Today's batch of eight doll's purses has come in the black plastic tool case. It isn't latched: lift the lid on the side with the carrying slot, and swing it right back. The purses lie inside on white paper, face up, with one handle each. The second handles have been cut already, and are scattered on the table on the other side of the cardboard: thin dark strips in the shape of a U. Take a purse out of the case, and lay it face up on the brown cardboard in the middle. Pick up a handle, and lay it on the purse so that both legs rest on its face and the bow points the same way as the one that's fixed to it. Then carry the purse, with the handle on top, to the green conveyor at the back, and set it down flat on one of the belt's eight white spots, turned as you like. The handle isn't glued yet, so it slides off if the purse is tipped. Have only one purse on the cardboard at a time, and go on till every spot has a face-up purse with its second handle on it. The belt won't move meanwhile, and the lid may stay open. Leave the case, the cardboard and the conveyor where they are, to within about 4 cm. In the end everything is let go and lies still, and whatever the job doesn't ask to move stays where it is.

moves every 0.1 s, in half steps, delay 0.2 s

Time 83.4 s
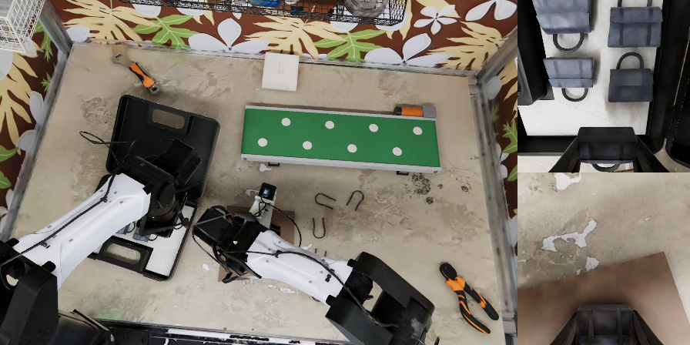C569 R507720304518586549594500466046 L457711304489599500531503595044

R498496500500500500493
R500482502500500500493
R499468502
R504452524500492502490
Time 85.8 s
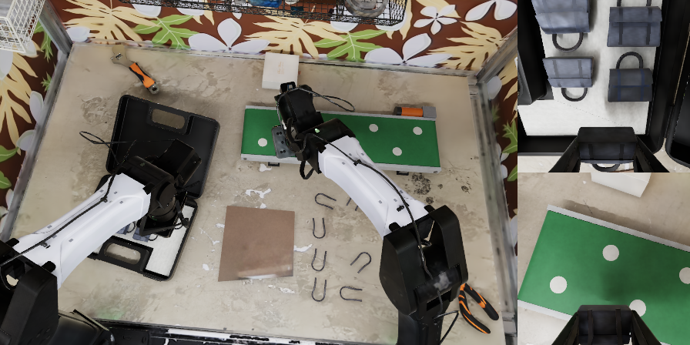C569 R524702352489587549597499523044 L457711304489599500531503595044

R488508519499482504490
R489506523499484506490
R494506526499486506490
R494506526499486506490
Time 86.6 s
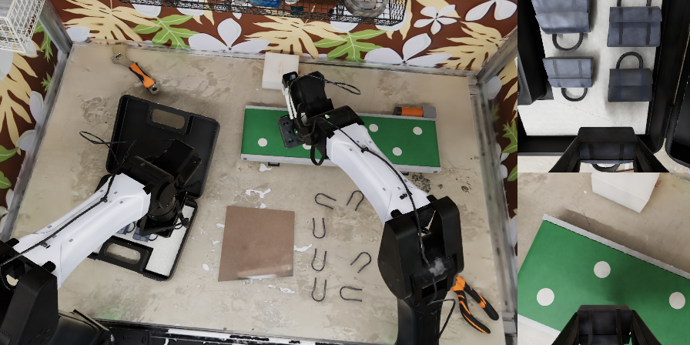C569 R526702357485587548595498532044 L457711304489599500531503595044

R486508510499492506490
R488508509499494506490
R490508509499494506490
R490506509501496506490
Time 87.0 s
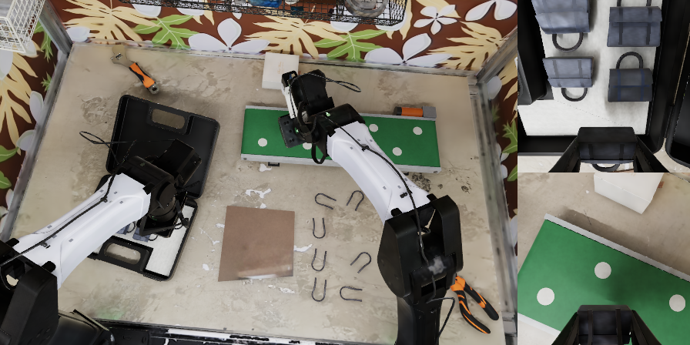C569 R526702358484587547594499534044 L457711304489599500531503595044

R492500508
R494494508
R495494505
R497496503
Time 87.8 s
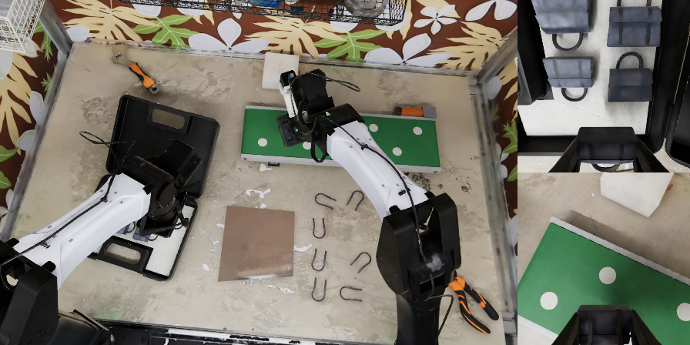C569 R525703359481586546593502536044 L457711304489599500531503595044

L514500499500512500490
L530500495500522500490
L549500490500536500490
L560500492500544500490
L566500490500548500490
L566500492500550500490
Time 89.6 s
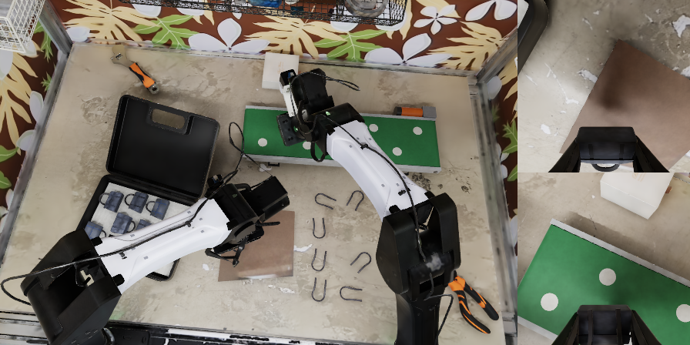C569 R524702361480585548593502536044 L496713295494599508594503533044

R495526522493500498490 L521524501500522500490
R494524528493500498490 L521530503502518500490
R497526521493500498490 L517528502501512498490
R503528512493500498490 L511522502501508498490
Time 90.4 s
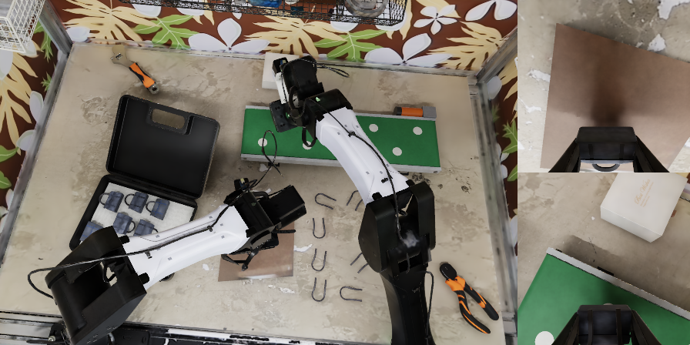C569 R521705369480585548593502536044 L502717294497599510598501519044

R508528498 L493528498
R510528498 L495528497
R510526498 L493524498
R509528496 L496518499
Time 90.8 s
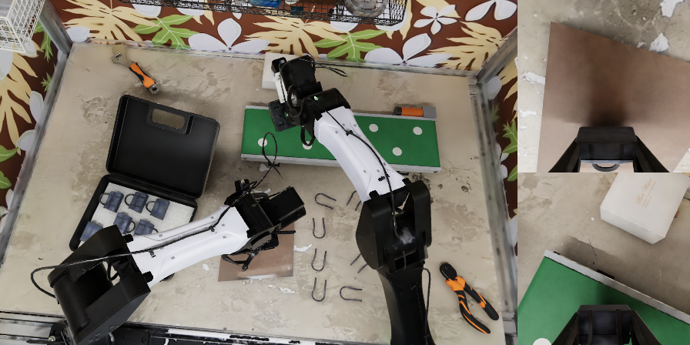C569 R520706370480586548593502536044 L502719294497599510598501518044

R509528496495500497490 L493514498
R509528496495500497490 L493514498
R509528496495500497490 L493514498
R509526496 L493512498
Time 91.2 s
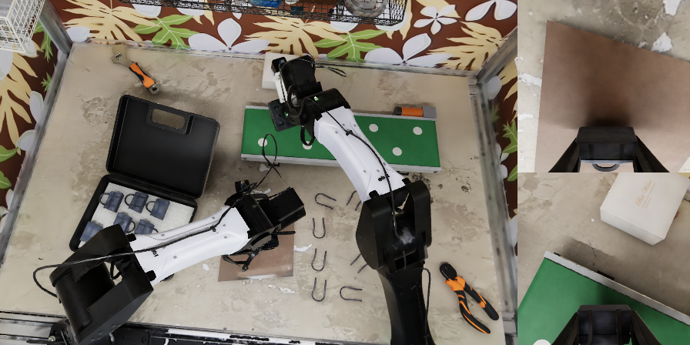C569 R520706370480585548593502536044 L502720294497599510598501518044

R507520496 L496506499
R504508499
hold
R498496500
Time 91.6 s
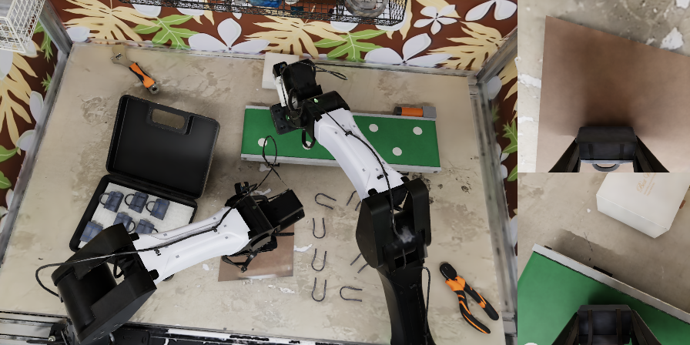C569 R522710369481587546593501536044 L501722294496600509598502517044

R498496500
R498496500
R498496500
R498496500
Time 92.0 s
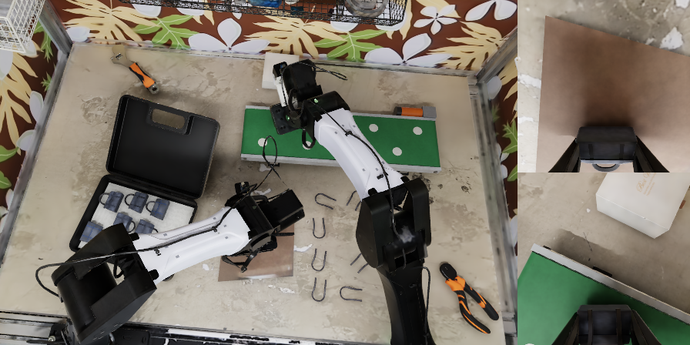C569 R522710369481587546593501536044 L501722294496600509599503517044

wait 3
R498496500
R500504500 L500500500500500500524
R500510500 L500500500500500500524
R500514500 L500500500500500500516
R500516500
R500518498498500500514 L500482500
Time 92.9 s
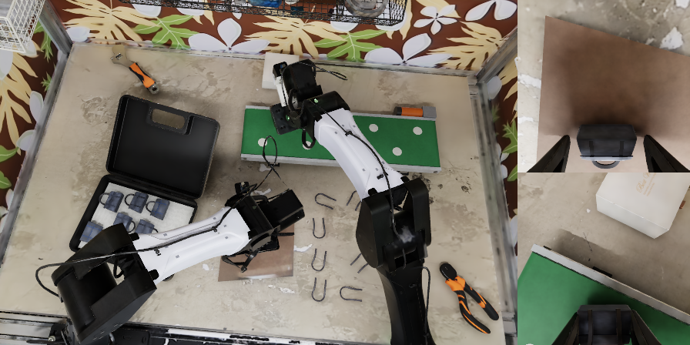C569 R521710370481586546593501536044 L501722294496600509599503517067

R499516496 L500464500
R501514496498500500520 L491442504500494500500
R501510498498500500511 L482422511501486498500
R501492496498500500506 L459428518501472498500
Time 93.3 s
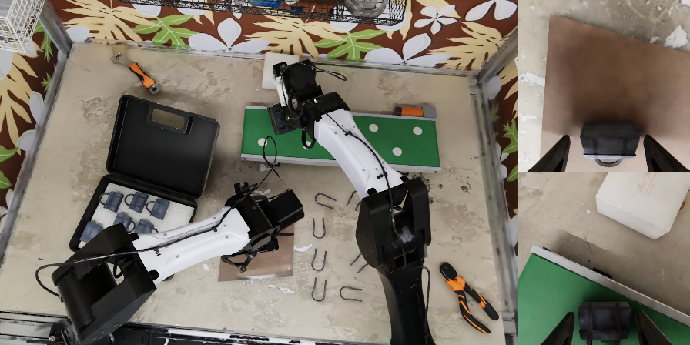C569 R521710370481586547593501536062 L500720293494600508598505517067

R501472496 L438442523503458497500
R504450485496502499500 L424462527501450498493
R506430476496504499500 L417478522500446500493
R514444447491510496500 L416484520500446500490
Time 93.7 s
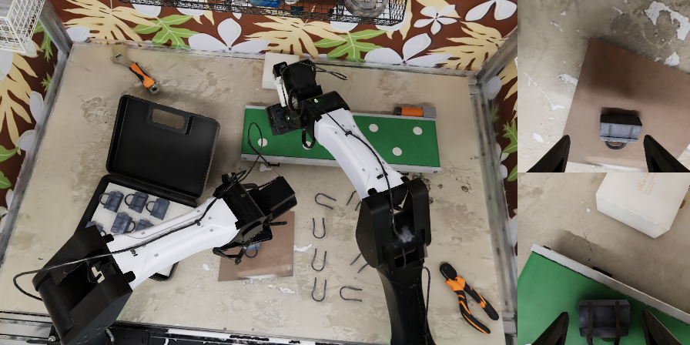C569 R521709369481587546593501536067 L495713297494600508596503529066

R522454423489514497500 L419484522502446500493
R529454409489516497500 L419482524503446497500
R525454406491518496500 L421482523503446497500
R520460411491518498493 L422484525504446499500
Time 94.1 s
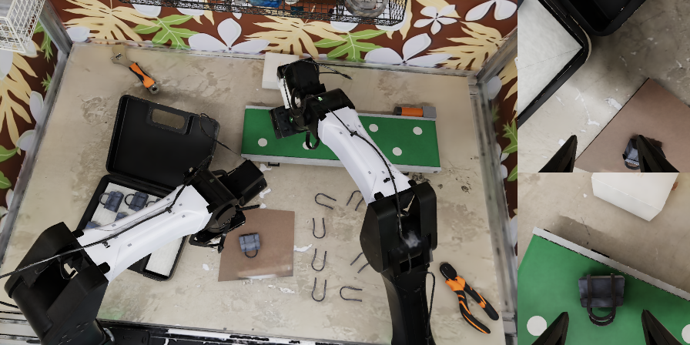C569 R525707362485590540594501533067 L482713301491599505585504553055

R519468409491518498493 L424484525504446499500
R525476408489518497486 L423486523502446500500
R527476407489520497486 L421486521502446500500
R525476408489520497490 L420488519502446500500
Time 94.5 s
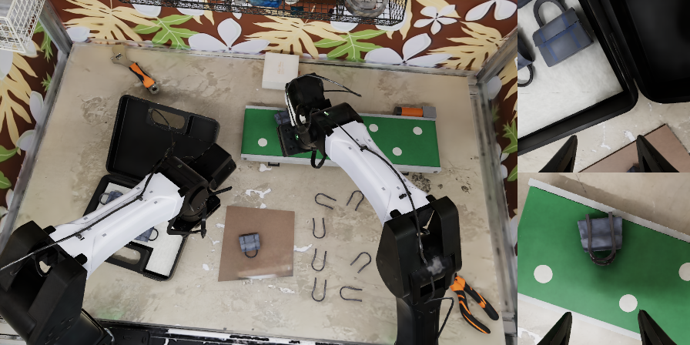C569 R528705349489593535597501526059 L469712306490599503567504574054

R525480406489520498500 L422492517502448500500
R525492408489520498500 L428504515502452500500
R527502409489518497500 L434514516502454500500
R526512411489518497500 L459510510504468499500
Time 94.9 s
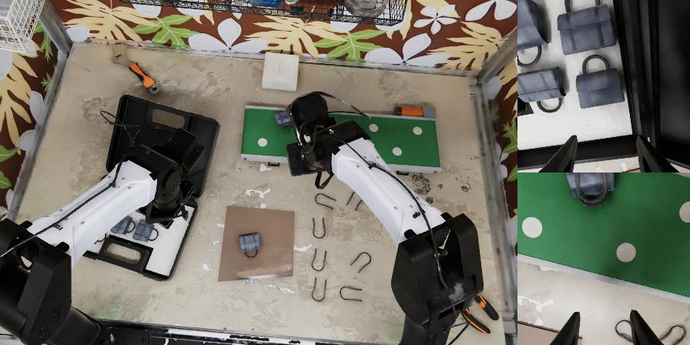C569 R532705335493596528598501518047 L457712310490599500545504589054

R524518414491518498500 L481502509504482499500
R523518416491518498500 L497498505504492499500
R522516421494518499500 L500496502504494499500
R519514427494518501500 L500496502
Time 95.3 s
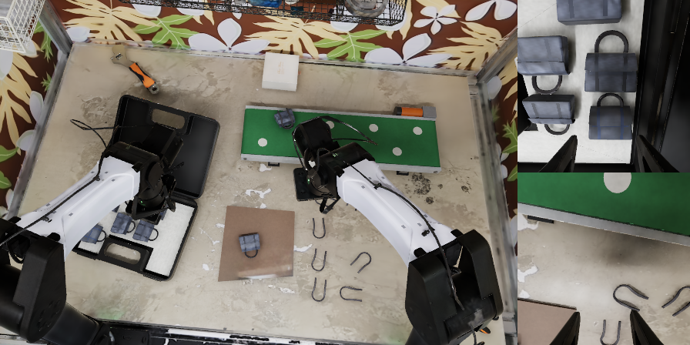C569 R536710321498598519599500510047 L449714312489599499531504595054

R517514434496516501500
R512510448496512501500 L500496500
R505512462499510502500 L500496500
R502512473500508502500 L500496500
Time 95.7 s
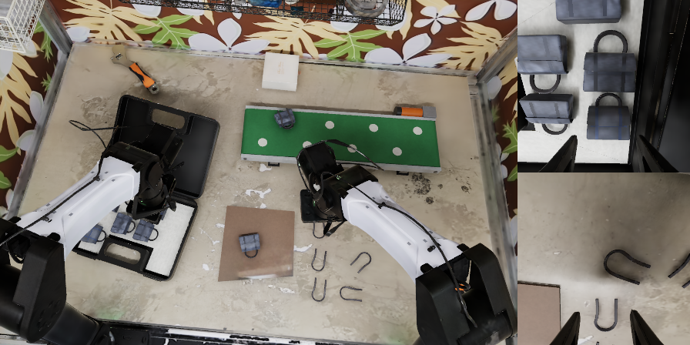C569 R540715310500599514600500503047 L450714312490599499529504596054

R500514475501506504500 L500496500
R499508480 L500496500
R499506486 L500496500
R496504491
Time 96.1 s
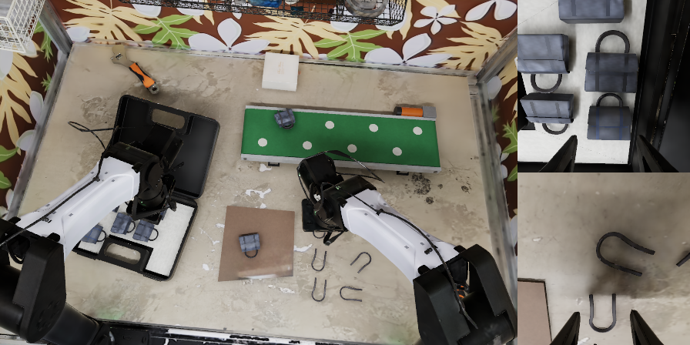C569 R541719306501599512600499500047 L449714312490599499528503596054

R496504491
R498508490
R499512488
R499510486
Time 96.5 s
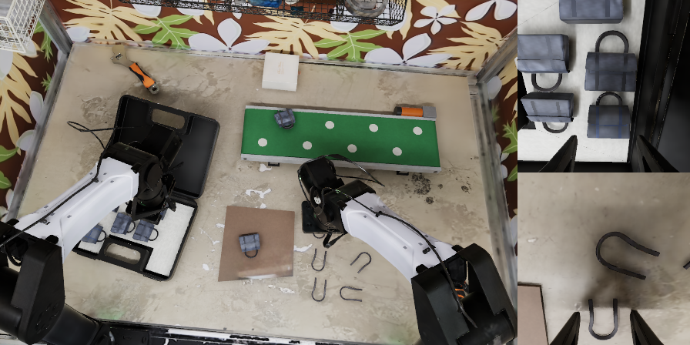C569 R541721306500599513600500500047 L449714312490599500528503596054

R499508486
R500508484
R500506484
R502506481
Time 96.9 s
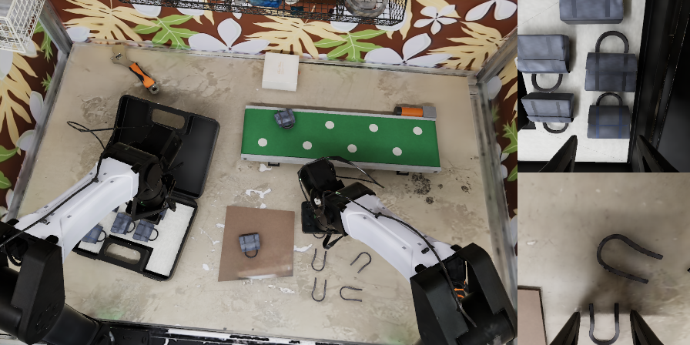C569 R541722306499599515600501500047 L449714312490599500528503596054

R502506481
R502506481
R501504485
R500500490
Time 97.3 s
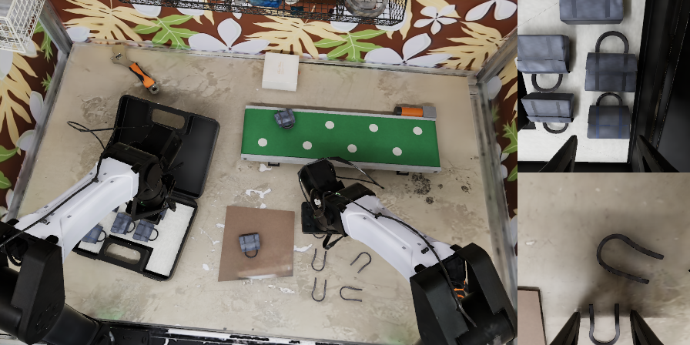C569 R541723306499599515600501499047 L449714312490599500528503596054

R501498494
R501498494
R501498494
R501498494
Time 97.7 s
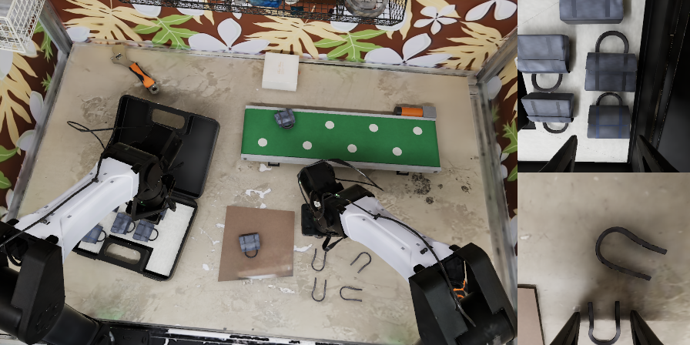C569 R541723305499599514600501499046 L449714312490599500528503596054

R501498496
R501498498
hold
hold
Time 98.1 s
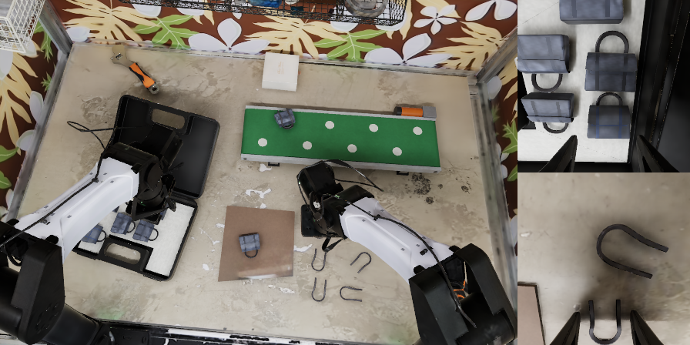C569 R541723305499599514600501499046 L449714312490599500528503596054

hold
hold
hold
hold
hold
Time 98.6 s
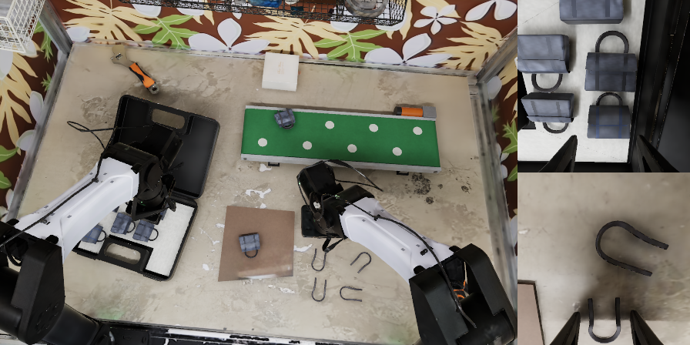C569 R541723304499599513600501499046 L449714312490599500528503596054

hold
R500498502502500500493
R500500502502500500493
R501500504502500500486
R499498504502500500486
R499498504502500500486
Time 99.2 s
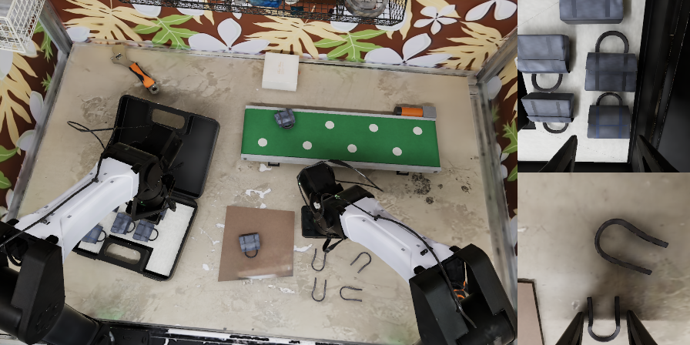C569 R541723304499599512600501499037 L449714312490599500528503596054

R499498504502500500489
R499480504502500500486
R499462504502500500493
R479446499504498499493
